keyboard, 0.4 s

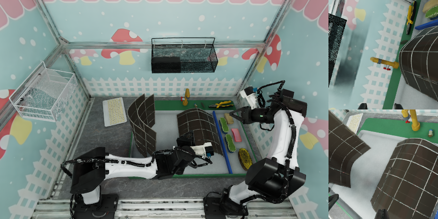R 316 549 433, -63 59 51, 78 43 47, 0. L 136 631 370, 43 17 89, 24 93 -30, 25. Camera 878, 1 77 64, 100 -2 0

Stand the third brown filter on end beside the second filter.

L> d33 f37 s22 i8 e9 j10
